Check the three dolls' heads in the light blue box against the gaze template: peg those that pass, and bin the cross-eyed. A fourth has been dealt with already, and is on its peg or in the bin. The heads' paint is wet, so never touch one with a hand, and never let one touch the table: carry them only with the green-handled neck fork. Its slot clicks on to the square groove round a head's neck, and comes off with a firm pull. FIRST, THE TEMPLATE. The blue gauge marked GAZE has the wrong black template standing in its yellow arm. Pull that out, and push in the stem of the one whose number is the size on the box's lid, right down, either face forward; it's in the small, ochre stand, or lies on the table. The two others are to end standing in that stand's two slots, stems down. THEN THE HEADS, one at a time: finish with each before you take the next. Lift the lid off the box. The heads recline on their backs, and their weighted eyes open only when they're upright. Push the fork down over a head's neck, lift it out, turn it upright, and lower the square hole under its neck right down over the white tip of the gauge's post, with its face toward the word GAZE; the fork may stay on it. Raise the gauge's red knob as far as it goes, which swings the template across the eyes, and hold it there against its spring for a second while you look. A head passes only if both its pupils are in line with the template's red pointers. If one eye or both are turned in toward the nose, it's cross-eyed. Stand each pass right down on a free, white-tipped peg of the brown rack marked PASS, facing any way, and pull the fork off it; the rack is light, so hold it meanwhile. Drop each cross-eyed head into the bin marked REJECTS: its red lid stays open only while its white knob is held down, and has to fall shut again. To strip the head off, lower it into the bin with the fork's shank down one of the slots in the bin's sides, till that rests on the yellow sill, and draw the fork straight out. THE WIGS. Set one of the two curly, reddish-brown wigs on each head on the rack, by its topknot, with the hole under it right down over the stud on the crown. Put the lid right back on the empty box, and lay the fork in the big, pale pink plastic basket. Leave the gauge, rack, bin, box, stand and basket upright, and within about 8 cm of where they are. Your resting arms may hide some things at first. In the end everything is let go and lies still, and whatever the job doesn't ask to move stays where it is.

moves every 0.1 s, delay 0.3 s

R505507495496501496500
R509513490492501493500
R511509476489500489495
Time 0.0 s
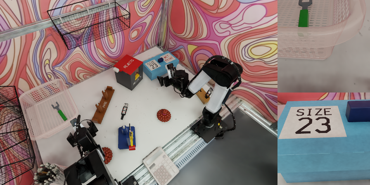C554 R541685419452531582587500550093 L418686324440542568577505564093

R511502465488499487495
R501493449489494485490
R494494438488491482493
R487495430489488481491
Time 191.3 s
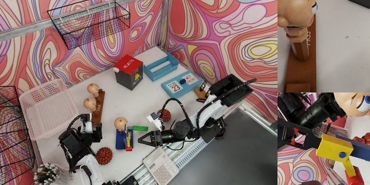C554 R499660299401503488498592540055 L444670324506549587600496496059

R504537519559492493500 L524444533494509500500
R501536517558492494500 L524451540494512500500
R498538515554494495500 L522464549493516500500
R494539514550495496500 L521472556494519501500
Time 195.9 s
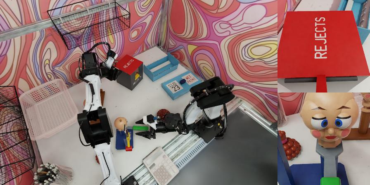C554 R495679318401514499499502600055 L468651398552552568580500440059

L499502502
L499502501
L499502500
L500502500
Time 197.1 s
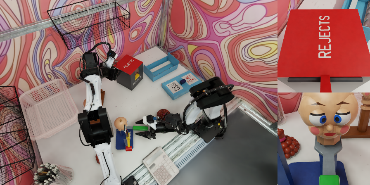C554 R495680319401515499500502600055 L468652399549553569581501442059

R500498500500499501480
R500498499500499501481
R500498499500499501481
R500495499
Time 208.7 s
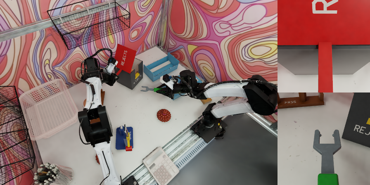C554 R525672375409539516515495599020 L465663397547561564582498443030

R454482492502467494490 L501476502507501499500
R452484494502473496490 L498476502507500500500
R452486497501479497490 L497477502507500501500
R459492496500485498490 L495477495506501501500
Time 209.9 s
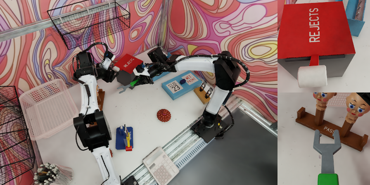C554 R492656375417546470458483589020 L464647389551556565577504436056

R495500496498497500490 L514512445498529520500
R496501496497497500490 L519520465498522515500
R498501497498498500490 L522529479496516511500
R500501498 L520528487494509505500
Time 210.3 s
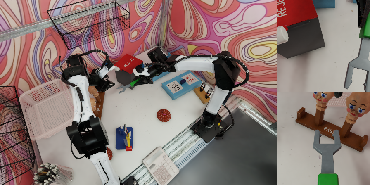C554 R491656375417546470458483589020 L462645370554567551559514420062

L515524491493505502500
L505514492495502502500
L500508493497501502500
L498508493496500502500
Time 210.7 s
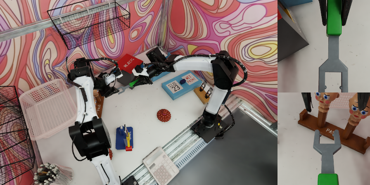C554 R490656374417545467456485589020 L470651365555572542544517412063

L498508493496500502500
L498508492496500502500
L498508492496500502500
L499507493496500501500
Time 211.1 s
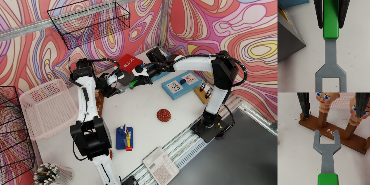C554 R490656374417545467456485589020 L471651365556572541543517411063

L500504494
L500501495
L501501496
L501500497
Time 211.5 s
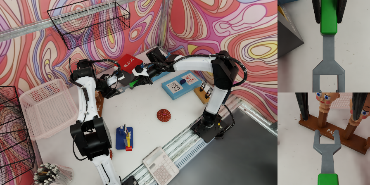C554 R490656374417545467456485589020 L470653364555574539543516411063

hold
hold
hold
hold
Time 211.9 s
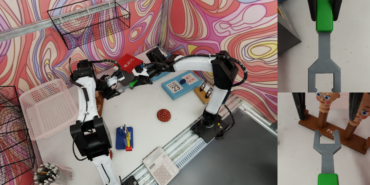C554 R490656374417545467456485589020 L470654363555575538543514411063

hold
L500503510504499504500
L500505519508497507500
L505512521508497507500
L512516522507498506500
L513514515504499503500
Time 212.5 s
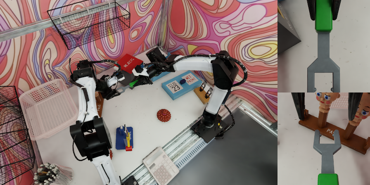C554 R490656374417545467456485589020 L470654363554575539543515411063

L510512509501500501500
L504505506
L501501506
L499501506
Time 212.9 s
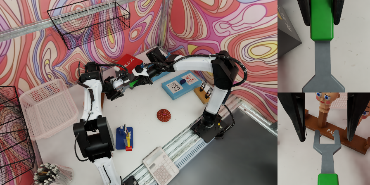C554 R490656374417545467456485589020 L475660366550577540541519411063

L499500506
L499500506
L499500506
L499500505
L500501504
L500501503
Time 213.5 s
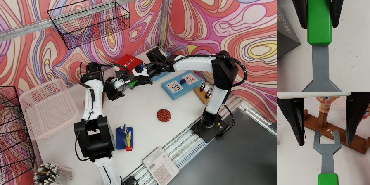C554 R490656374417545467456485589020 L475661366550577540541519411063

L501501502
hold
hold
hold
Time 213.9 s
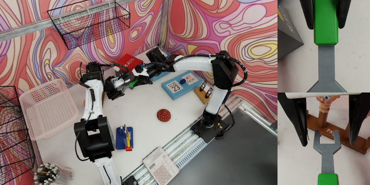C554 R490656374417545467456485589020 L475660367550576541542521412063

hold
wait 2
L499501501500500500460
L499501501500500500460
L499501500500500500460
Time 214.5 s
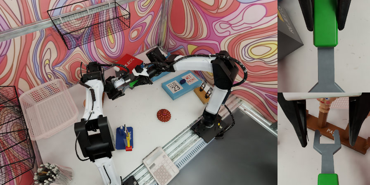C554 R490656374417545467456485589020 L475660367550576541542520412063

L499501501500500500463
L499501501500500500463
L499501501500500500463
R500500499500500500522
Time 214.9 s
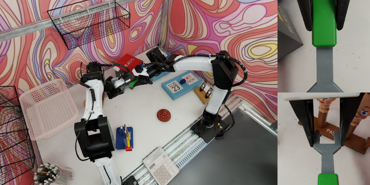C554 R490656374417545467456485589020 L475660367550576541542520412037

R500500499499500500522
R500500499499500500519
hold
hold
hold
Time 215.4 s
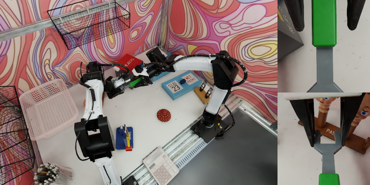C554 R490656374417545467456485589040 L475660367550576541542521412037

R506500500499500498500 L497500495500501500490
R512500501498500497500 L493499490499502500490
R526501510496507493500 L486496484499501499490
R538501517495514491500 L478493478498499499490
R553510525493526487507 L474487473498494498490
R563524527490536482507 L476482468497491497490
R568537523487540477507 L479474461497487496490
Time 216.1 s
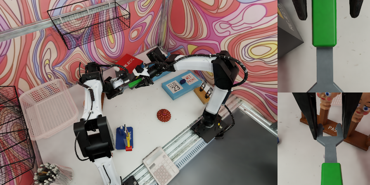C554 R494656376417547469459487590040 L471661366549577541542521412037

R569542521485542475500 L479468459497484496490
R572542519485542475500 L475465452496477494490
R575542517485542475500 L470465447494471494490
R577539515485541475505 L463466442492464493490
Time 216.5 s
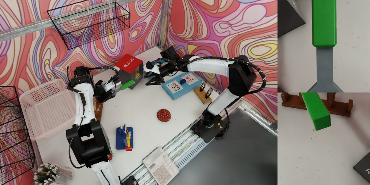C554 R511660382418557490486497599049 L463659359546578544551518416037

R579537514486540475505 L458466441492459493490
R580534513486539476505 L455470444492456493490
R582532511486539476500 L454474449493455493490
R581528511487538477505 L452480457493454494490
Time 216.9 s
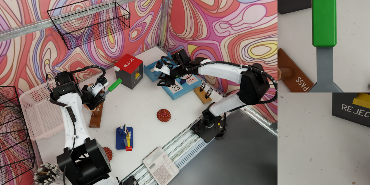C554 R533668389434574515530507595054 L449646343532577555577512438037

R581526511488537478500 L450485463494454494490
R575522512489533480500 L447489471495453495490
R568518514491530483500 L443487477498453496490
R553515513493524487500 L440489486499453498490
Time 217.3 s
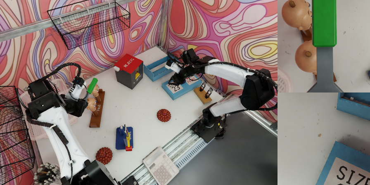C554 R552673395454585527560507579059 L435639332512579560596507473037

R541513514495519490500 L435493495500453499490
R526511509496512493500 L432506506500454499490
R517509505496507495500 L431515511500455499490
R511506502497504497500 L432523518501458499490
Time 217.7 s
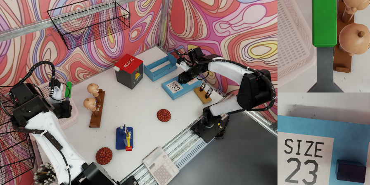C554 R571678401476592531582502557060 L416636326486582556597502522037

R509503502498503497500 L432525524502461501490
R507502501499503497500 L436530532503467503490
R506502501499503497500 L440534538504471504490
R507502500499503497500 L450539538505479505490
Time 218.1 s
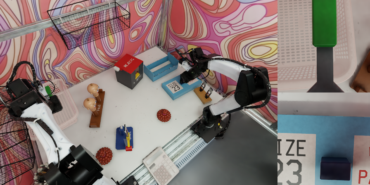C554 R574680402479593530585502553060 L399645332472585545584500554037

R507502501499503497500 L459542538506485506490
R505502500499502498500 L472541528506492506490
R504502500 L479538521505496507490
R503501499 L487539511504498506490
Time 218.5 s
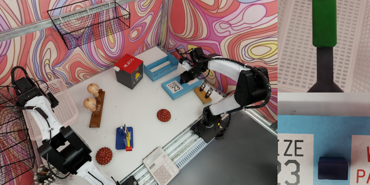C554 R574680402480593530585501553060 L383661343463586536568499573037

R502501498 L491542507502498505490
R501501498 L495545503501498503490
L497546501500498502490
L500538497498498501490
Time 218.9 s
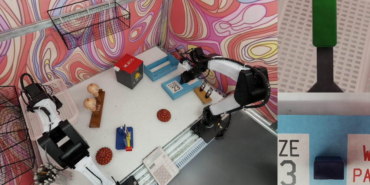C554 R575680402482594530586500551060 L379678348461584537566498575037

L502530495497499500490
L501516497
L500507498
L499504499
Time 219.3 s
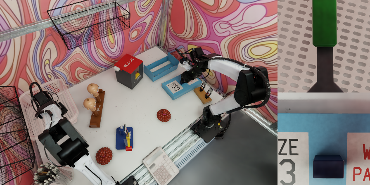C554 R576680402482594530586500551060 L380692346463586534566499575037

L499504499
L500504498
L500504498
L500503498
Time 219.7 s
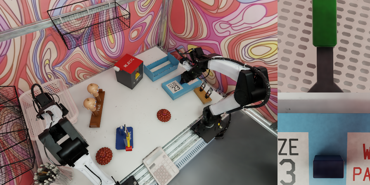C554 R576680402482594530586500551060 L380693346463586534566499575037

hold
hold
hold
hold
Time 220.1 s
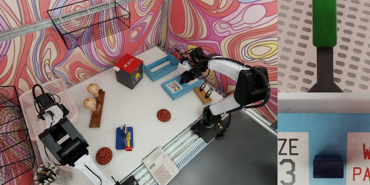C554 R576680402482594530586500551060 L380694346462586533566500575038

hold
hold
R497503507502500501500 L499501501
R495505515505500502500 L498502502501499501490
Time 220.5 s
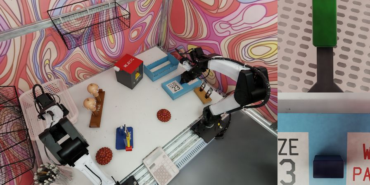C554 R576680402482594530586500551060 L380694346461586533565501576038

R493514519505500502500 L498506502
R492523519504500502500 L499511502
R493528513502500501500 L501512500500500499490
R494527509500500500500 L501513499
R495520505500500500500 L501510499499500498520
R497515502499500500500 L501507500499500499520
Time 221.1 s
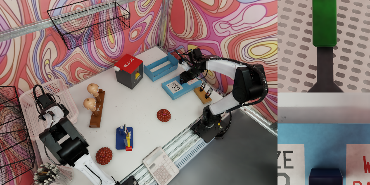C554 R575686406482593531586500551060 L380695346460585533565501576038

R497509500499500500460 L500505500500500499518
R497506500500500500460 L500504500
R497505501500500500460 L500504500
R498505501500500500465 L501505500
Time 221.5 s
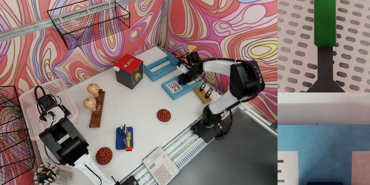C554 R574691406482594530586500551050 L380697346460586533565501576056

R498504501500500500465 L501505499
R498504500500500500465 L501504499
R498504500 L501502500
R498504500
